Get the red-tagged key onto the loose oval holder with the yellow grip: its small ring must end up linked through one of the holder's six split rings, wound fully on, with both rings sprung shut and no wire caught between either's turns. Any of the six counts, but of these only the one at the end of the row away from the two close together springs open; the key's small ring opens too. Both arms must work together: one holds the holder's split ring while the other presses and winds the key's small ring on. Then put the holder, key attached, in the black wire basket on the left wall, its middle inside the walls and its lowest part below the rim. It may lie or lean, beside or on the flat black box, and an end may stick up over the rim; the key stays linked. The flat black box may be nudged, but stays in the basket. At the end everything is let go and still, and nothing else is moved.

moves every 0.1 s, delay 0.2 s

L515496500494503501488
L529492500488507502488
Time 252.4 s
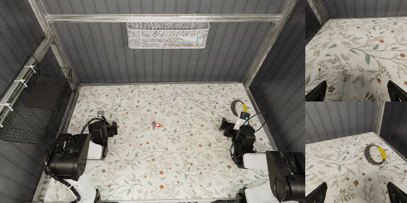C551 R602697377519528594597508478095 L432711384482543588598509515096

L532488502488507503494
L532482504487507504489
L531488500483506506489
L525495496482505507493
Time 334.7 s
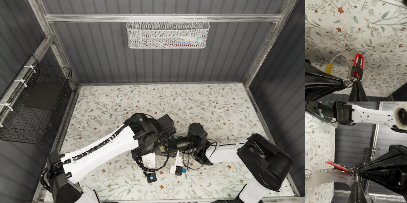C551 R497676326403501476501401489002 L492676323494599515403498477001

R497500503
R498501503
R498502503
R498502503
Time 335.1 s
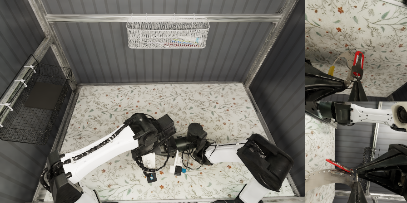C551 R496676326403501476501400491002 L492676323494599515403498477001

R498502502
R499502502
R499502501
R500502501
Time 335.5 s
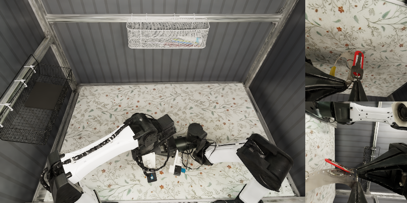C551 R496676326403501477501400492002 L492676323495599516403498477001

hold
hold
hold
hold
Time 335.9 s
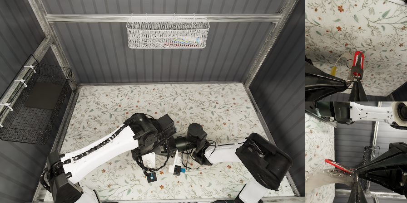C551 R496676326403500478502400492002 L492676323494598516403498477001

hold
R500502500493500498499
R499502500486500496499
R499503501480500495499
R499502501477500494499
R499502501480499495499
R499501500483499496499
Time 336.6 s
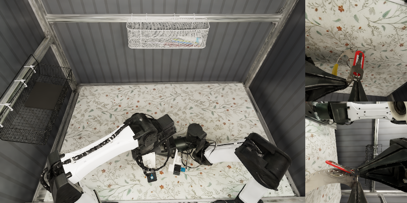C551 R496677326402501478498400504002 L492676323494598516403498477001

R499501500489499497499
R499501500493500498499
R500501500495500498499
R500501500497500498499
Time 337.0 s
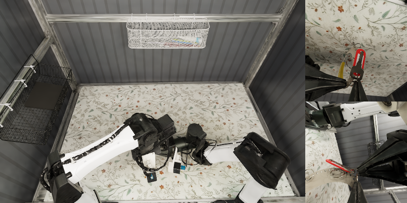C551 R496677327403500478496402518002 L492676323494599516403498477001

hold
hold
hold
hold
